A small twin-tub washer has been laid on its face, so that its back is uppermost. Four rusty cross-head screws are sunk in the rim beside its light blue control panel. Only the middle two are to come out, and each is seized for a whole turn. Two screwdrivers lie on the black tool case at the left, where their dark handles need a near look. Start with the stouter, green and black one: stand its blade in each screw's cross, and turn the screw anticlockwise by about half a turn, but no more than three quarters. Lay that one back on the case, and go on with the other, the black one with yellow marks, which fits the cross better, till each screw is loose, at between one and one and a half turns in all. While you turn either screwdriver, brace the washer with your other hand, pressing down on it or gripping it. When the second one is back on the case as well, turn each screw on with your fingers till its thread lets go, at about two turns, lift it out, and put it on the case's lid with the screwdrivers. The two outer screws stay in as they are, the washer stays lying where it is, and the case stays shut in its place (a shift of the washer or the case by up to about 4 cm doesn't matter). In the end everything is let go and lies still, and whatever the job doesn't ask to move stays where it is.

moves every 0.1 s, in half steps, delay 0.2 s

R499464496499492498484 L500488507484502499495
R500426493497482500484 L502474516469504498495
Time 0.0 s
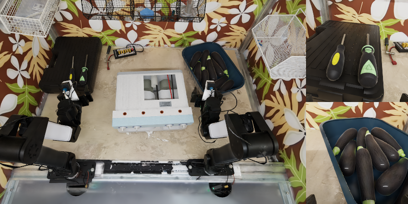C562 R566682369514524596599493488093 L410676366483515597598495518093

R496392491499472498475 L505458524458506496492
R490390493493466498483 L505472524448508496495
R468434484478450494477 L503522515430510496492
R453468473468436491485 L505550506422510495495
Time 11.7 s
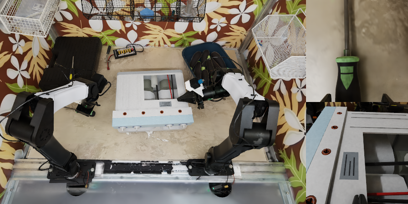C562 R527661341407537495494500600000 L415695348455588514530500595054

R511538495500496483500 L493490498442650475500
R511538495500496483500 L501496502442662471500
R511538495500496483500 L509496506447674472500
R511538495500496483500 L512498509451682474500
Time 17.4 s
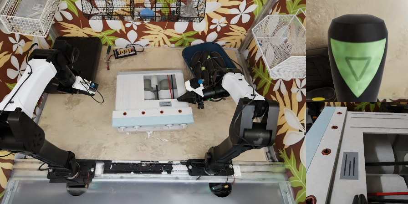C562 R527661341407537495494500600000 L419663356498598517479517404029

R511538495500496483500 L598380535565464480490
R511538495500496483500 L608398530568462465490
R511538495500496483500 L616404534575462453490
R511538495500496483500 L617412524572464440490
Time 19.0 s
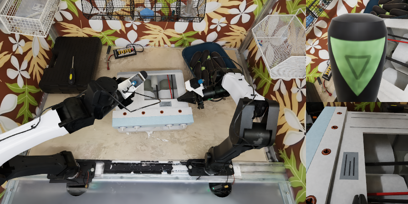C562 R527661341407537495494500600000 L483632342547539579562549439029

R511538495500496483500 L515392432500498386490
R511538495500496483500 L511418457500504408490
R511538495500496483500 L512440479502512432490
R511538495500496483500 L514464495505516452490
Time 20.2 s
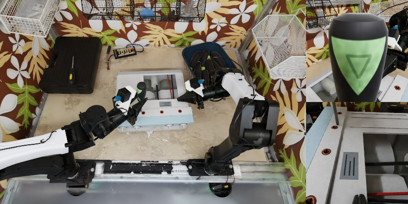C562 R527661341407537495494500600000 L492632329572506569569503428029

R511538495500496483500 L501484494503504490490
R511538495500496483500 L501484494502502493490
R511538495500496483500 L501484494502502493490
R511538495500496483500 L502484496502502493490
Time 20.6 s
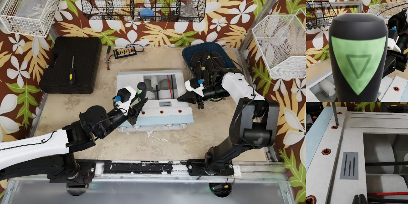C562 R527661341407537495494500600000 L493632329572505569569503428029

R511538495500496483500 L500484497502502493490
R511538495500496483500 L500484497502502493490
R511538495500496483500 L502484496502502493490
R511538495500496483500 L502486496501502494490
R511538495500496483500 L500486497
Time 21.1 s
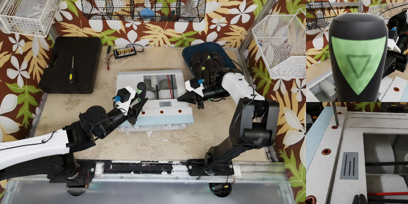C562 R527661341407537495494500600000 L493632329572504569569502428029

R511538495500496483500 L499488498
R511538495500496483500 L498488501
R511538495500496483500 L497488502
R511538495500496483500 L495488504
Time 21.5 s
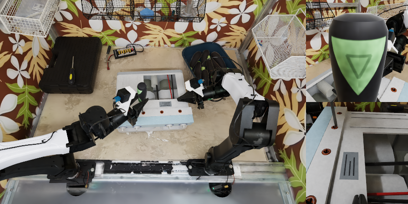C562 R527661341407537495494500600000 L493632328574504568568501426029

R511538495500496483500 L495488504
R511538495500496483500 L497488502
R511538495500496483500 L497490502
R511538495500496483500 L497490502
R511538495500496483500 L497490502
R511538495500496483500 L498492501
R511538495500496483500 L498494501
R511538495500496483500 L500494503
R511538495500496483500 L501494502
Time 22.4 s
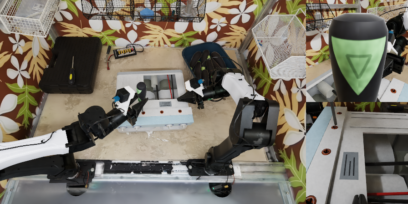C562 R527661341407537495494500600000 L493631328573503568568501427029

R511538495500496483500 L500496500
R511538495500496483500
R511538495500496483500
R511538495500496483500
R511538495501496484500 L502502496501498502490
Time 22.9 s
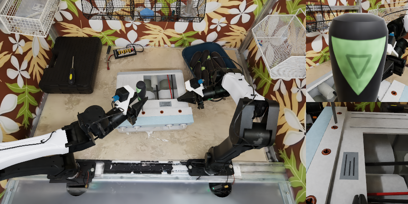C562 R527661341407537495494500600000 L493630329573502568568500427029

R511538495500496483500 L504500492501496502490
R511538495500496483500 L502504493
R511538495500496483500 L500506497501500502490
R511538495500496483500 L500510503
R511538495500496483500 L500514500501504502490
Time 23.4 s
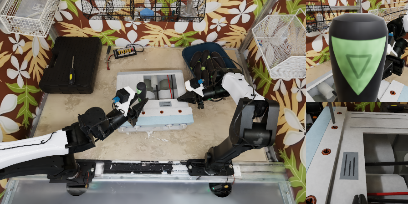C562 R527661341407537495494500600000 L493630328572502569569500428029

R511538495500496483500 L502522499501508502490
R511538495500496483500 L500530497500508503490
R511538495500496483500 L499538496499510506490
R511538495500496483500 L501542492499512506490
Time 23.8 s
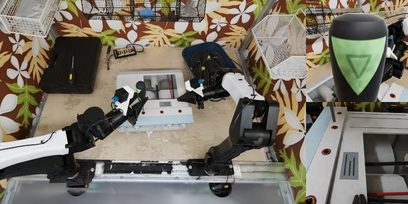C562 R527661341407537495494500600000 L493629328572499569569500428029

R511538495501496484500 L501540492499514506490
R511538495500496483500 L502538489501516504490
R511538495500496483500 L503532490501514504490
R511538495500496483500 L503530490499512506490
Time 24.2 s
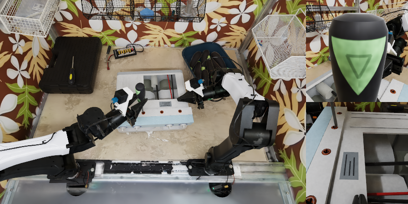C562 R527661341407537495494500600000 L492632328575500567567500425029

R511538495500496483500 L506532491498508507490
R511538495500496483500 L504532492498508507490
R511538495500496483500 L502532493498506507490
R511538495501496484500 L502532493498506507490
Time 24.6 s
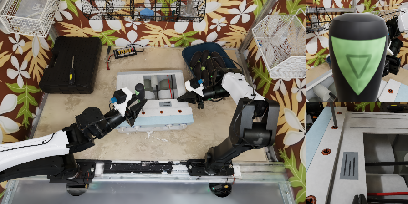C562 R527661341407537495494500600000 L493632328577498564564499423029

R511538495500496483500 L502530496497504510490
R511538495500496483500 L502530496495504511490
R511538495500496483500 L503530498495502511490
R511538495500496483500 L503530498494502509490
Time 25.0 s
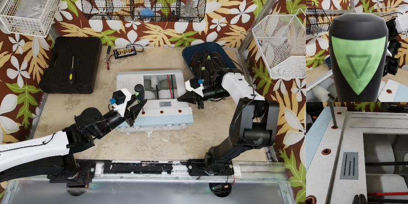C562 R527661341407537495494500600000 L492632327578497563563500422029

R511538495500496483500 L503530500494500509490
R511538495500496483500 L503530500494500509490
R511538495500496483500 L503528500494500509490
R511538495500496483500 L503528500494500509490
R511538495500496483500 L503528500494500509490
R511538495500496483500 L503528500494500509490
R511538495500496483500 L503524500496500508490
R511538495500496483500 L504526495496494508490
R511538495500496483500 L503528490496488508490
R511538495501496484500 L501528494496478508490
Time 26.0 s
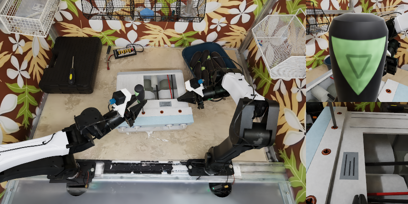C562 R527661341407537495494500600000 L492632327578496563563500422029

R511538495500496483500 L497516500498470504490
R511538495500496483500 L496514508495458504490
R511538495500496483500 L495512514495450504490
R511538495500496483500 L491506514494442502490
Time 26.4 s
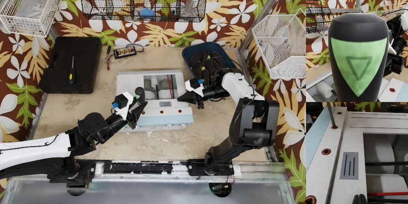C562 R527661341407537495494500600000 L492633326571497570570501429029

R511538495500496483500 L487506517497436502490
R511538495500496483500 L486504515497434500490
R511538495500496483500 L483504515497432500490
R511538495501496484500 L482502513499432498490
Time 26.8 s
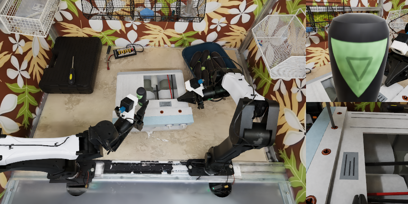C562 R527661341407537495494500600000 L493633326552499586586501448029

R511538495500496483500 L481502511498430497490
R511538495500496483500 L480502510499430496490
R511538495500496483500 L480500510499432496490
R511538495500496483500 L482504506499452496490
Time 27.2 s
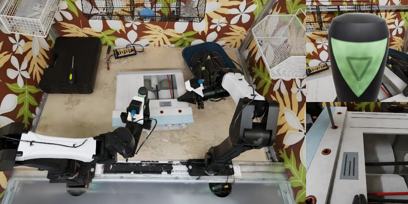C562 R527661341407537495494500600000 L493633327523499597597502477029

R511538495500496483500 L485504503498470497490
R511538495500496483500 L490500503498494497490
R511538495500496483500 L495494504498510497490
R511538495500496483500 L495478504499514498490
